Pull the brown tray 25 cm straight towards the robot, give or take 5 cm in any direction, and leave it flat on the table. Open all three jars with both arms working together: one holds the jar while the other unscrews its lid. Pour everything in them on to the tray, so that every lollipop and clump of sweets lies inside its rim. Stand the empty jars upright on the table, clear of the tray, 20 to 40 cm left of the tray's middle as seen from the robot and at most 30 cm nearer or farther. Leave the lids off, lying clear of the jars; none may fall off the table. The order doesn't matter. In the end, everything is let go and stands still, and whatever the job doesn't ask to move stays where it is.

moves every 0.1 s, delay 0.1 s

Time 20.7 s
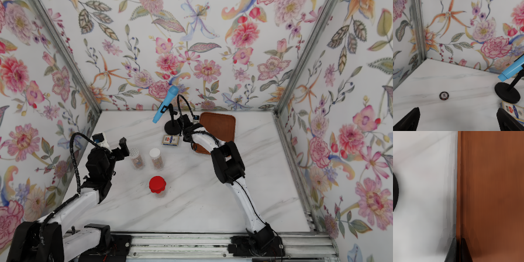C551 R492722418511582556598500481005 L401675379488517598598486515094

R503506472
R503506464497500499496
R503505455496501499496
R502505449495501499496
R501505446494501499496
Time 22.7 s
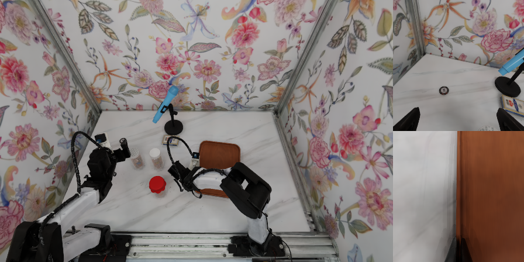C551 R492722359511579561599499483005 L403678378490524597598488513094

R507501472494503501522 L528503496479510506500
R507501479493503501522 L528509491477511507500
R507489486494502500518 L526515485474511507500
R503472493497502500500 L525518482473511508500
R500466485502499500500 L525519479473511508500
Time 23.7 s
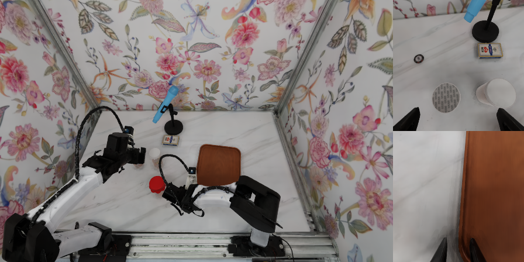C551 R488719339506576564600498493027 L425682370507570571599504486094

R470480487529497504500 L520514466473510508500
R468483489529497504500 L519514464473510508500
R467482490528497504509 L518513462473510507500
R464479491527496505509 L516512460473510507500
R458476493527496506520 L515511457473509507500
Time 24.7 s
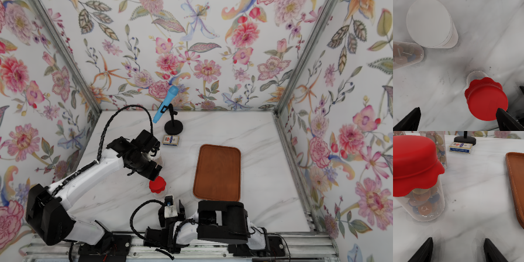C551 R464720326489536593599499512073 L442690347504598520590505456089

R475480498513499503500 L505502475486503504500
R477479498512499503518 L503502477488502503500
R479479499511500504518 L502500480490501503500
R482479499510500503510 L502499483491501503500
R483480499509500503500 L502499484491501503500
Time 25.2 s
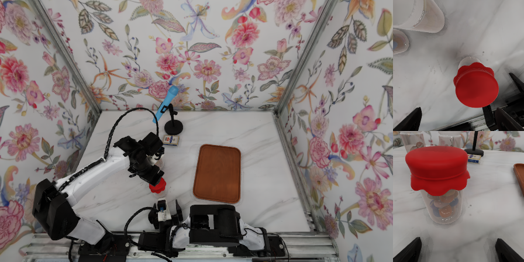C551 R458720325485528595599497516091 L444692341502600509587502451089

R483481499508501503500 L502499485491500503500
R483481499508501503500 L501499485491500503500
R485482499507501503500 L501499486492500503500
R489482499506501503500 L499498489494500502500
R491483499505502503500 L498498491495499502500
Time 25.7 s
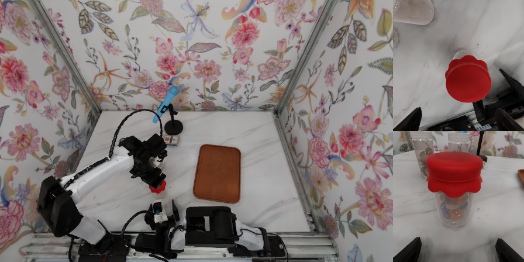C551 R454719324483523596598497519091 L446692338500600502586501449089

R493483500505502503500 L498497493496499501500
R494485500504502503500 L498497494496499501500
R494485500504502503500 L498497494497499501500
R495486500504502502500 L498497494497499502500
R496487500503502502500 L498498495497499502500
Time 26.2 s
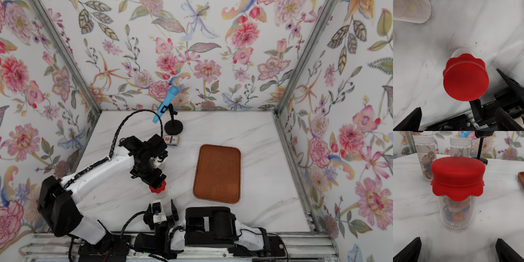C551 R454718325483521596598497518091 L446692337501600501586500449089

R497490500 L498499497
R499494500 L498500498
R500497500
hold
hold
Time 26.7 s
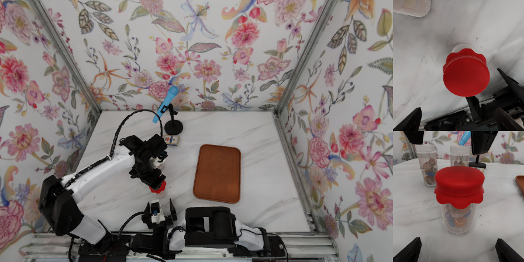C551 R453715325484518597599498517091 L445692336499600499586500449089

hold
hold
hold
hold
R499498500
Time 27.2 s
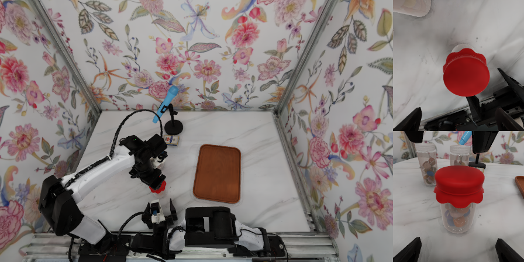C551 R453715325484518597599497517091 L445692336499600499586500449089

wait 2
R497500511503500502500 L505506503497504502500
R495501523506500502500 L509511505493508505500
R495504532507500502500 L512517506490512507500
R498511538507500499500 L511520504488514507500
R499512534505499498500 L506518501491511505500
R496509527503498499500 L502514499494507503500
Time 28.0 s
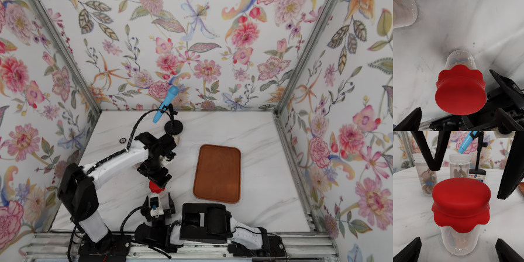C551 R451714333485511598599500515091 L450698339492599490582501442089

R495507520501497499500 L500510498497504501500
R495509517500496498500 L500508499499503500500
R496510512500497498500 L500507499
R497511508500497498500 L499507498
R498512505499497498500 L498507497498502501500
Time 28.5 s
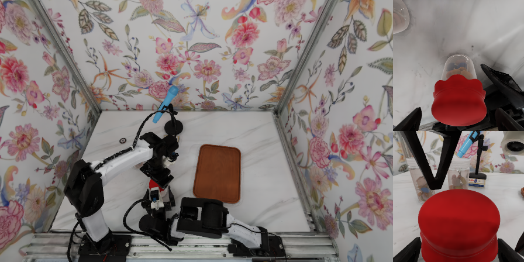C551 R450713339485509599599500515091 L451700340491599489580500439089

R498512504499497498500 L497507496498502502500
R499512504499498498492 L497506496497502502492
R499512504499498498492 L497506496498501501492
R500511504499498498484 L497505496498501501484
R500507503500499499484 L498503497499501501484
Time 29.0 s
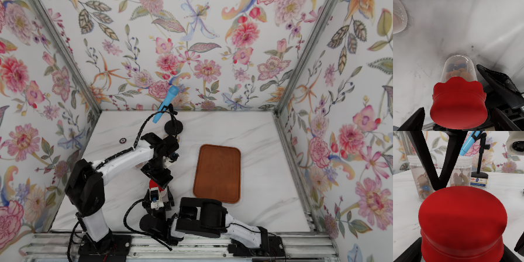C551 R450715340484509598599499516082 L450701340490599488579500439079

R500503502500499500484 L500500499500501500484
R500501500500500500484 L500500500500500500484
R500500500500500500484 L500500500500500500484
R499500499500499500484 L500500500500500500492
R499500499500499500492 L500499500500500500492
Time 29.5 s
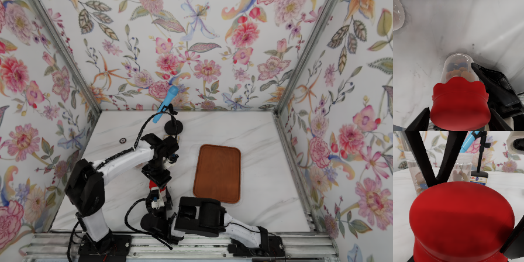C551 R450716340484509598599498516063 L450702339489599487579500438069

R499500499500499500492 L500500500500500500492
R500500499500499500492 L501500500500481500490
L501500499500463500490
L502500499500447499490
L502500499500437499490
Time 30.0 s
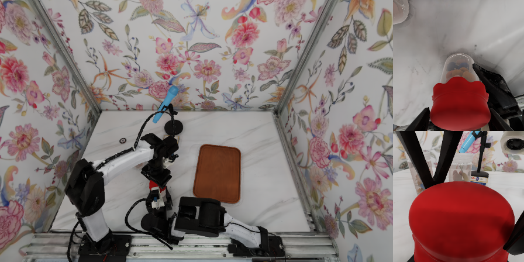C551 R450716340483509598599499517063 L450702339491599486587501450069

L503500499500432499490
L503500499500430499490
L504500499500430499490
L504500499500430499490
L504500500499442499490
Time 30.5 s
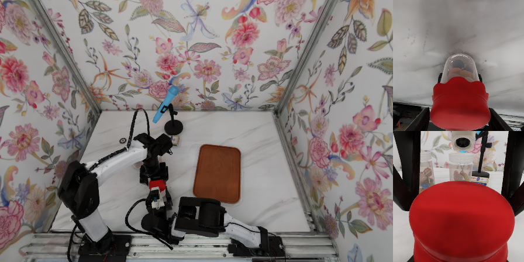C551 R450716340483509598598499518063 L450702339502599485597502525069

L504500500499455499490
L504496500499471499490
L503491499499482498490
L503487499499489498490
L503483499500493498490
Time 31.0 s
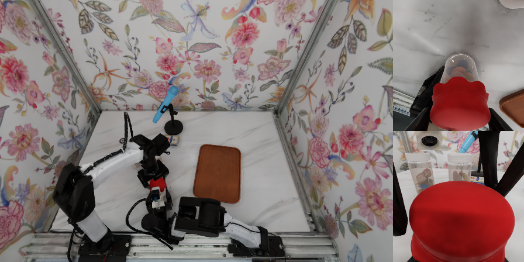C551 R450716340483509598599500517063 L450701339507599487578503562069

L502480499500495498490
L502482499500496498490
L502483499500497497490
L502482500501497497490
L503481499501497497490
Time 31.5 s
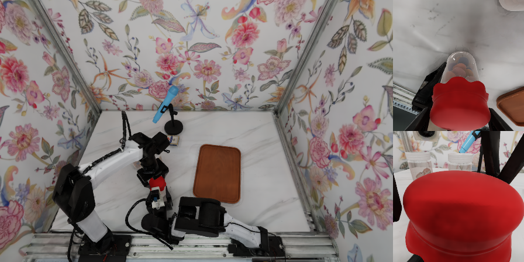C551 R450716340483509598599498517063 L450698339507599486576504564069

L503479499501497497490
L503481499501497497490
L502484500501498497490
L502487500501498497490
L502488499501498497490
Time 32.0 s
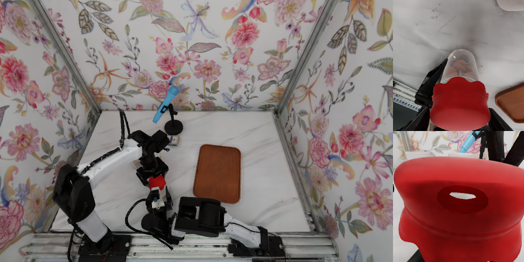C551 R450716340483509598599498517063 L450696339507599486576504565069

L503488500501498497490
L503488500501498497490
L502489499501498497490
L502493499501498498490
L498496500
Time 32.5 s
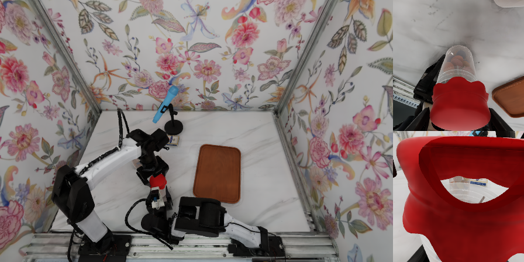C551 R450716340483509598598498517063 L452694339510599487576501565069

L497498499
L497499499
L497499499
L497499499
L498499499
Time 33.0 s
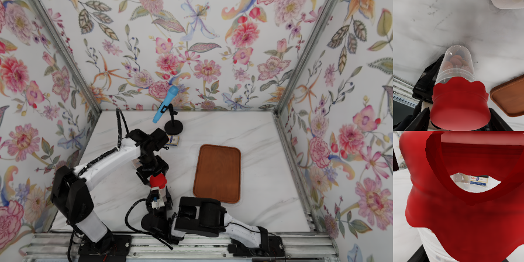C551 R450716340483509598598498517063 L452693339510599488575500566069

L498499499
L498500498
L498500498
L498501498
L499502498
L499502498
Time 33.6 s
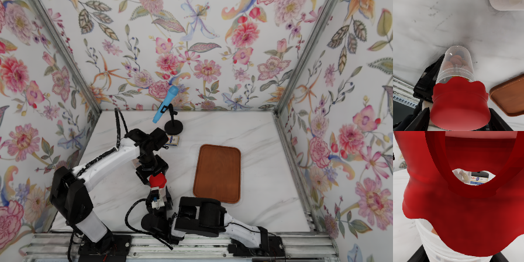C551 R450716340483509598598498517063 L451692340510599489575500567069

L493497506
L487492513
R501493495 L475490513499502500490
R502486490 L469495513500505500490
R512480493495497504490 L464502506500508500490
R522473496491494508490 L462502501501510500490
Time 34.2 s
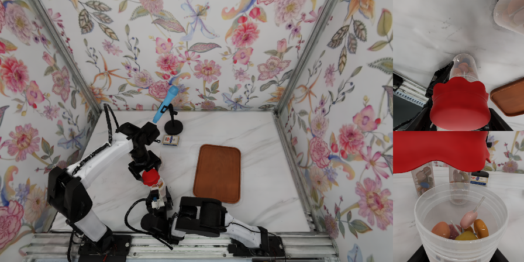C551 R451716340483511598598496518063 L443689342510599486573502568069

R530469503486492513490 L461505498502511499490
R531469509483490518490 L461507498502512499490
R533475515481489519490 L463517500502514500490
R534481515480488518490 L465525501503515500490
R530483512480486518490 L468531503503516500490
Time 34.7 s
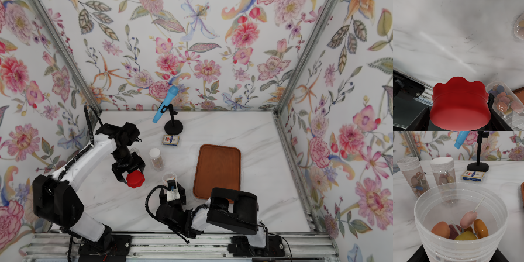C551 R467707342469529590595513528063 L426691339510598482579503561069

R527482510480485519490 L469533507506516500490
R526484509480484519490 L470534511507517500490
R526486509480483519490 L470535512508517500490
R525489507480482519490 L469535513508517500490
R524490505480481518490 L468536513508517500490
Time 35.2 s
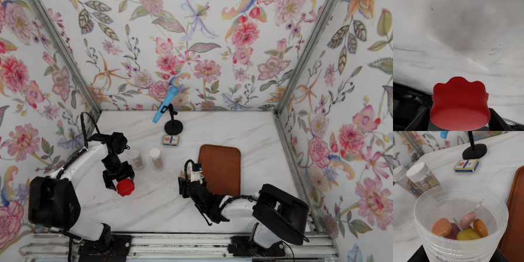C551 R485703349451544575586541531063 L414702336509597478587503549069

R522492503481480518490 L469535513509516501490
R522492502482479518490 L471535513508515501490
R521494500482478519490 L478533513508513502490
R521493499483477519490 L484531514507511502490
R517491499484478520490 L490529514506508502490
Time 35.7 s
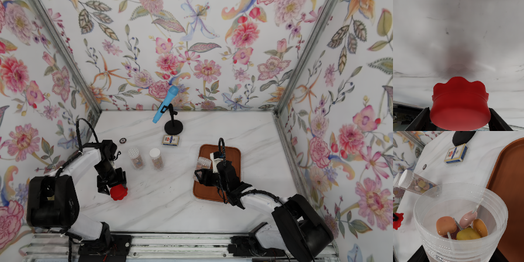C551 R500705354436552557573564524063 L405711335508598480592500539069

R512488502485479520490 L493526514505505502490
R504486505486484520490 L494523513504503502490
R500486505486489519490 L494520512504502502490
R494489503486495517490 L494518510504502502490
R491491505485501515490 L495516509503502502490
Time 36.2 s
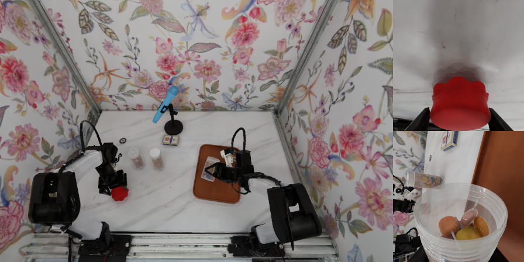C551 R508707356420549534555583509063 L404716336508598482594499535069

R490492508484506514490 L495514508503502502514
R490492512483509513490 L495512509503502502513
R490491516484510512490 L495511508502502502510
R490491518485510512490 L495509507502501502500
R491488519488509511490 L495503507502501502500
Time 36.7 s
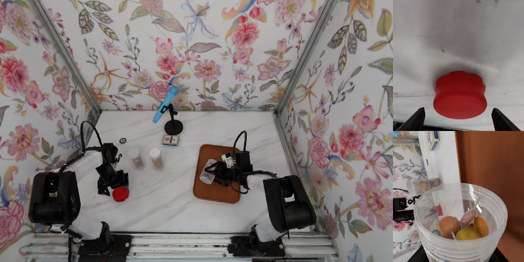C551 R507711355417549529543587476063 L404717336508598482594499534081

R491485519490508511490 L496496507
R492483519491508510490 L496486506
R492483519492507510490 L497476507503501501500
R493483518492507509490 L497466507503501501500
R493483517492506509490 L497460505503501501500
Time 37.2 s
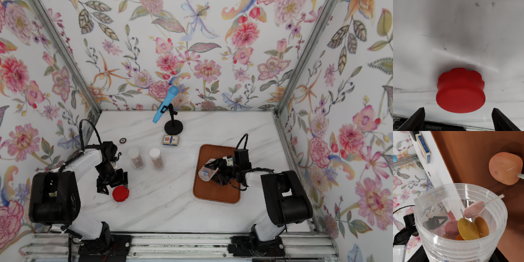C551 R506711359417548530530582452063 L404714337507598482594500534081

R494482517493506508490 L497461503
R495483517493505508490 L497464500
R496484515492505508490 L497477498
R497485515491506507490 L497488498
R498485514490506507490 L497496499
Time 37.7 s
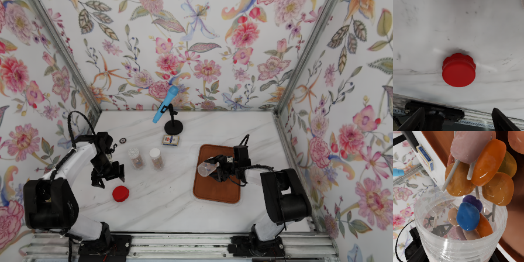C551 R505707362416546530518574435063 L404700338507598483594499534081

R499484515489507508490 L497497503
R501482516486508508490 L497498505503501501500
R503480517484510509490 L497498506503501501500
R504480517483510509490 L498498507504501501500
R503481514485509508490 L498498506503500501500
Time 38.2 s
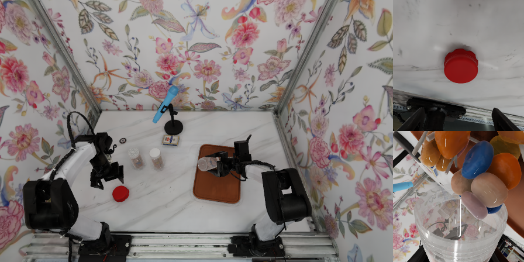C551 R506703366416545530503560420063 L403700337507598482594500534081

R502483512487507507490 L499499505503500501500
R501486510492504505490 L499500505
R502486510494504505490 L500501504
R502486511495504505490 L500501502
R502485511494505505490
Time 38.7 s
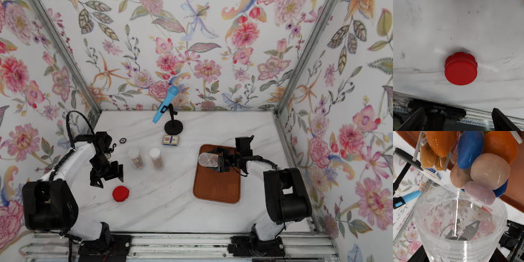C551 R507700368416545529493545411063 L403700338506599484594500533081

R502484512494505505490
R501485511497503504490
R501488510500502503490
R501490508502501503490
R500491508503500502490
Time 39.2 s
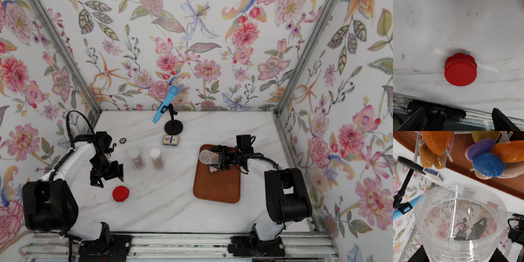C551 R507698369416545529488537408063 L403700339506599485594500533081

R500491508504499502490
R500491508505499501490
R500492507505499501490
R500496505504499501490
R500498503503499500490
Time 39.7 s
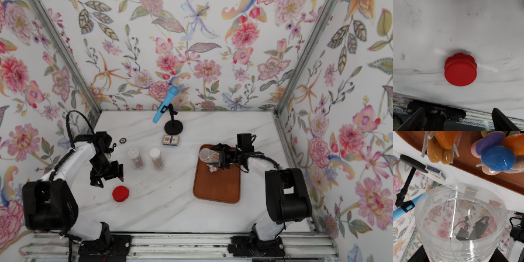C551 R507696370415544530487538408063 L403700339506599485594500533081

R500499503
R500498502
hold
hold
hold
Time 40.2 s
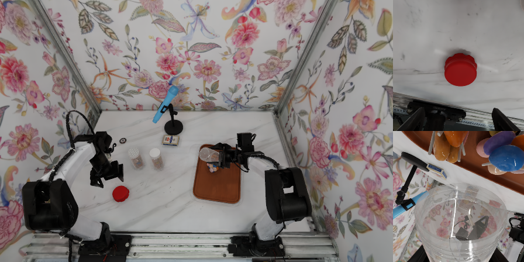C551 R507696371415543530488540409063 L403700339506599485594500533081

hold
R500500500520491493490
R500500500540481486490
R500501500556472480490
R500501499565468477490
R500501499569466475490
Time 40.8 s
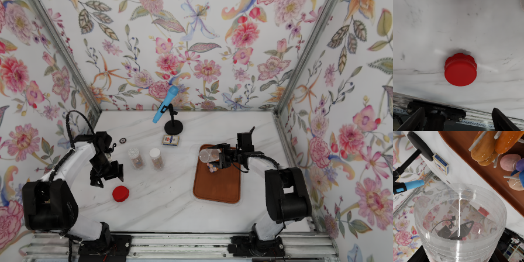C551 R507696371415543531514574434063 L403700339506599485594500533081

R500501499571465475490
R500501499572464474490
R500501499573464474490
R488504493557474480490
R476506487542483486490
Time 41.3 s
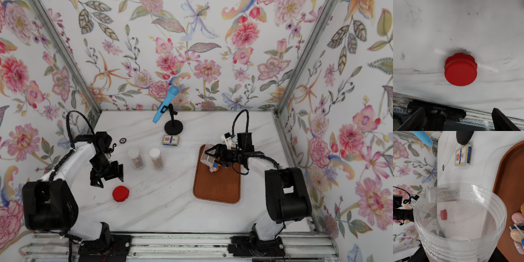C551 R507696371415543531548587512063 L403700338506599484594500533081

R466509481530491492490
R461506480525495494490
R463500486524499496490
R465496491524502498490
R465496491523504499490
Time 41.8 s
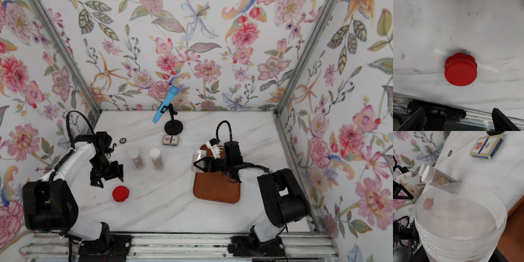C551 R492701362414541531551570550063 L403700338506599484594500533081

R466497490522505499490
R466498491521505500490
R467501492519505500490
R468504491518506500490
R468504490518506499490
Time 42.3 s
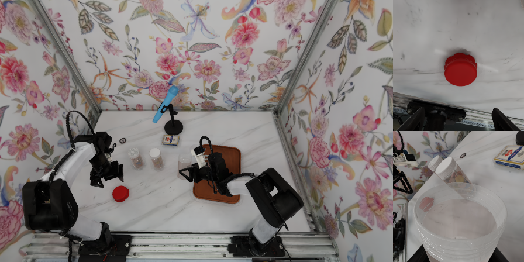C551 R477702356414535536551556565063 L403700338506599484594500533081

R468503489519505500490
R468502490520505500490
R469501491520505500490
R468499491521505500490
R466494492521505501490
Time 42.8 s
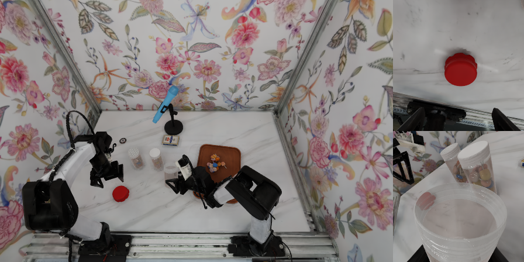C551 R461708347414531540550539577063 L403700338506599484594500533081

R465492493522505502490
R465492492521505503490
R466494491521505502490
R467495490520505502490
R467495490520505502490
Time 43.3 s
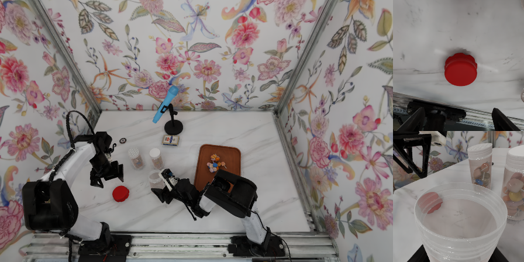C551 R446710341413524544548521585063 L403700338506599484594500533081

R468497490519505502490
R470499490518504502490
R480504493514505502490
R488508496511505502490
R497509500507505502490
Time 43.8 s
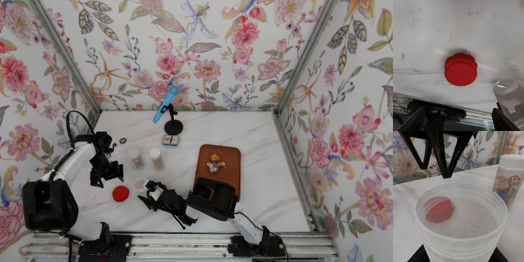C551 R432714336413515546547502588063 L403700338506599484594500533081

R501508502504505502490
R502504502503504503490
R502504501501504503490
R502504500501503502530
R503503500500503501530
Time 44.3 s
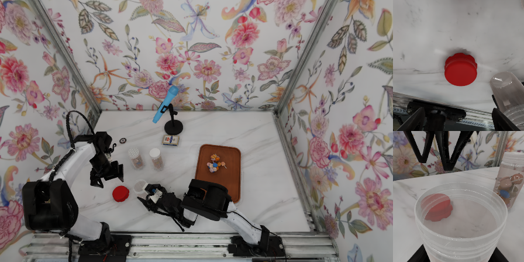C551 R431716337413512548548499588068 L403700338506599484594500533081

R503503499500503501519
R503501499500503501500
R503501499500503501500
R503501500500503501500
R512498494498503499500 L507492506501503500500
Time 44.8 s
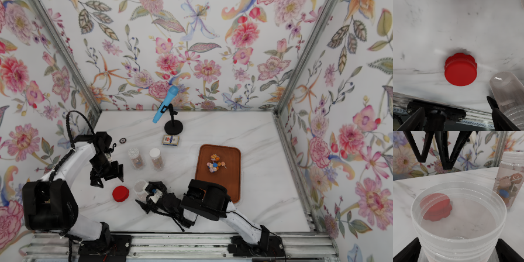C551 R431716337413511549549499587091 L403700338506599484594500533081

R521495488497502496500 L513485512501505500500
R531490484496502494500 L520477520503508500500
R534477483496502495500 L524474525503509500500
R536475493497506498500 L527478526502510500500
R540484502497510499500 L528481525501510500500
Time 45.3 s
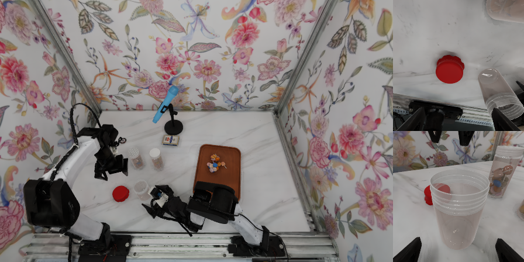C551 R442713331415518550551498586091 L411692345504599489597498523081

R542497514497516499500 L529485526501511501500
R543502522498519500500 L530487527501511501500
R534496533500522503500 L531491529502511501500
R527490542502523506500 L530493530502512501500
R515490549502523506500 L529497530502512501500
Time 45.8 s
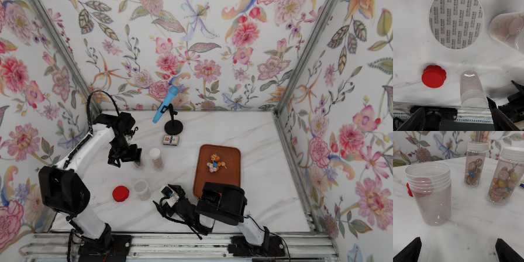C551 R455714337427520566566497575091 L424686356503600492600498507081

R505494550502521505500 L529499531503513502500
R501497536501515503500 L519502522502510502500
R500502530499512501495 L517504520502509502500
R501506526498510500495 L515506519502508501500
R499507527498510499500 L516506522502508501500
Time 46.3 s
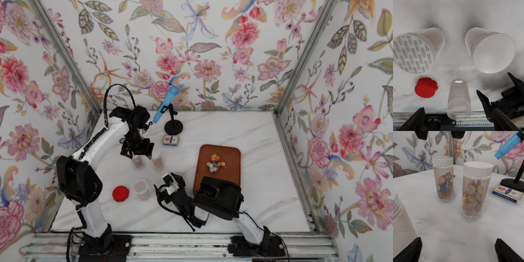C551 R454711350439513578578498562088 L433685362502600495600498495081

R500508523498509499500 L514507520502508501500
R502507519498508498500 L513507517502507501500
R502507516498507498500 L510507515502506501500
R503507515498506499500 L509506515502505501500
R503507515498506499500 L509506516502505501500
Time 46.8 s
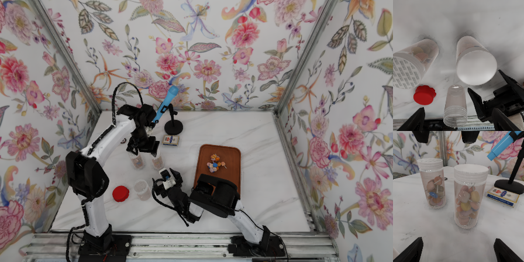C551 R451711357445512583583499555087 L438687367501600496599499488081

R503507514498505499500 L509507515502505501500
R502506514498505499500 L509507514502505501500
R502506514498505499500 L508506514502505501500
R503506511497504499500 L506506513502504500500
R505506508497503499500 L504505512502503500500
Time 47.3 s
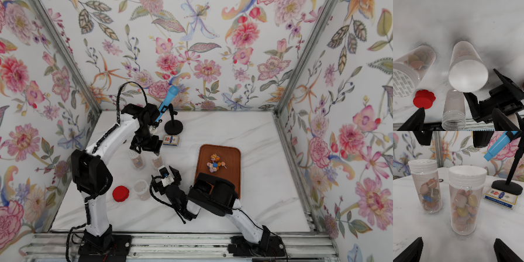C551 R450712360448511585585499552087 L440687369500600497599499485081

R506506506497503499500 L503505510502502500500
R505505506498503499500 L503505509
R505505506498502499500 L503505509
R505504505498502499500 L503505509
R504504504 L503504508
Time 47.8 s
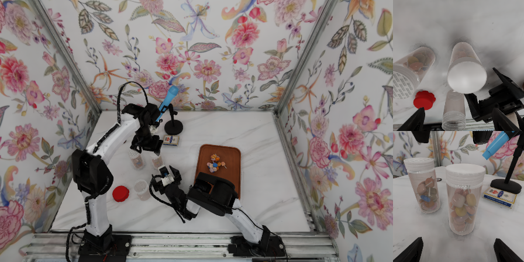C551 R451713361449513585586499551087 L441688369500600497599499484081

R502503502 L502503507
L501501504
L500499502
hold
hold
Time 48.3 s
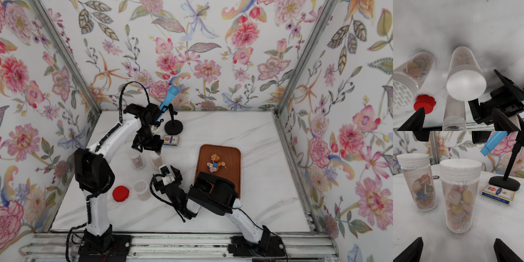C551 R452714362450514586586499550087 L441689371500600498598500483081

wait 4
R494501511503500502500 L504505504500503500500
R489502521506500503500 L508510509500505500500
R485504528507500504500 L509515511500505500500
R484503527507499503500 L509519511499505501500
R483498521505497502500 L505518507499503501500
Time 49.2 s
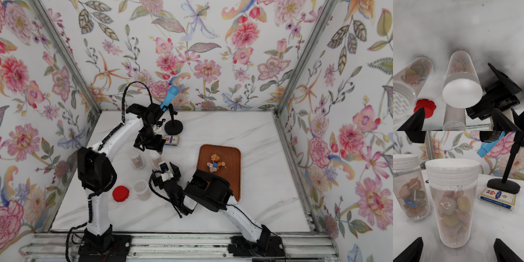C551 R449716371454509588589500546087 L443692374500600498598500478081

R483495516504496501500 L503515506
R486496511503496500500 L502511504
R488502508501496498500 L501512502
R492507503500496497500 L500512500
R494509500500496496500 L499512498
